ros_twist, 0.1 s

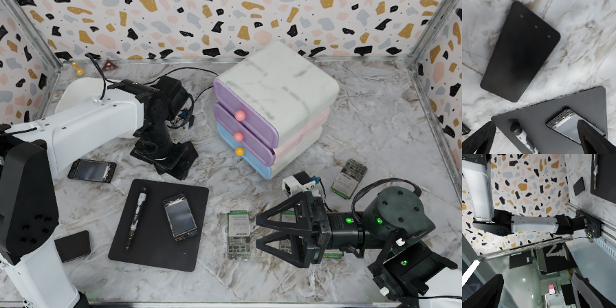R 134 -48 226, -3 100 -4, -26 -4 -97, 71. L 331 164 61, 0 1 -100, -45 -89 0, 89. Camera 7 -5 697, 50 3 -87, 3 -100 -2

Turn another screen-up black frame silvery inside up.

right_twist: {linear: {x: 0.000, y: 0.000, z: 0.000}, angular: {x: 0.00, y: 0.00, z: 0.00}}
right_gripper: {position: 0.072}
left_twist: {linear: {x: 0.116, y: 0.022, z: -0.051}, angular: {x: -0.02, y: -0.04, z: -1.27}}
left_gripper: {position: 0.089}
